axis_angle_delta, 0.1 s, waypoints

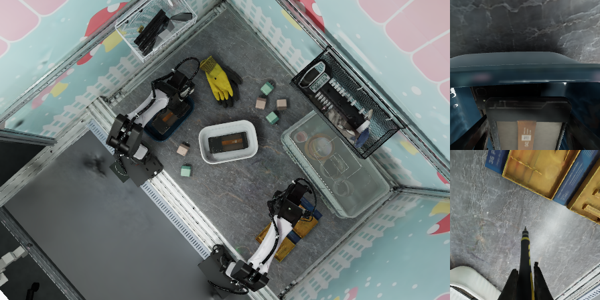R 324 -196 154, -1 0 -100, -84 -55 1, 15. L 249 379 43, -1 -9 -100, 15 -98 9, 73. Camera 247 42 1517, 3 4 -100, 78 -62 0

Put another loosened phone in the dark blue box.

right rotation: 0.79 0.51 0.34 0.2; gripper: 0.1
left position: 0.0 1.7 0.5; rotation: 0.95 0.04 0.30 5.3; gripper: 3.2
